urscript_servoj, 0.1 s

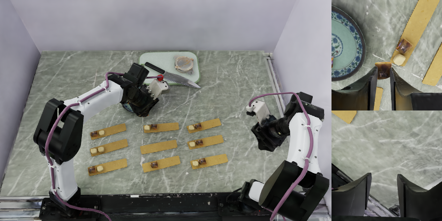R joints -27 71 57 -71 -22 -74, 190 -368 129, 25 29 -92, 74 -67 -1, 40. L joints -32 109 82 -37 15 26, 346 52 83, 22 -44 -87, -88 -48 2, 20. Camera -179 6 955, 52 -3 -85, -2 -100 3
servoj([-0.4789, 1.2350, 0.9920, -1.2386, -0.3781, -1.2949]) # right
rq_move(139) # right
servoj([-0.5615, 1.9034, 1.4268, -0.6529, 0.2544, 0.4488]) # left
rq_move(196) # left

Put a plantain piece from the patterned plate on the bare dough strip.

rq_move(140) # right
servoj([-0.6431, 1.7692, 1.2835, -0.6127, 0.2925, 0.5055]) # left
rq_move(202) # left
